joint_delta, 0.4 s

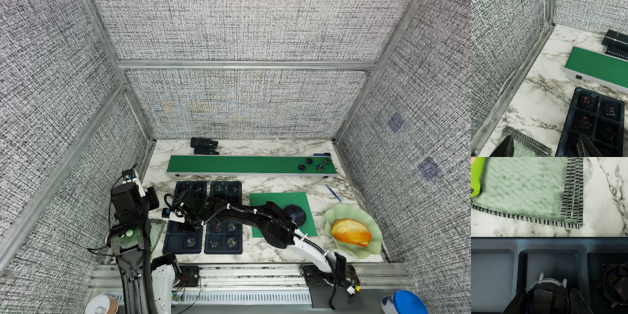R joints 68 148 126 -29 -15 -16, 191 308 36, -2 65 -76, 100 1 -2, 36. L joints 20 37 51 -47 -2 -1, 220 393 267, 78 32 -54, 38 -93 0, 52. Camera -131 69 885, 64 -1 -77, -1 -100 1

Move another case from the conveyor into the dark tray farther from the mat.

R501502511509493494489 L500500500500500500501
